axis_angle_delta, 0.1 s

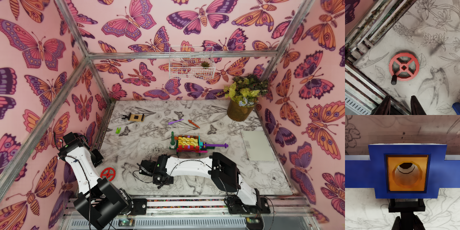R 116 118 36, 8 1 -100, -1 -100 -1, 11. L 159 454 151, 12 12 -99, 71 -71 -1, 28. Camera -120 61 885, 63 1 -78, -1 -100 -2

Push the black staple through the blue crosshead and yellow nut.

right position: 1.0 -0.1 -0.1; rotation: -0.34 -0.94 0.03 1.1; gripper: 0.9
left position: 0.0 0.0 0.0; gripper: 2.7
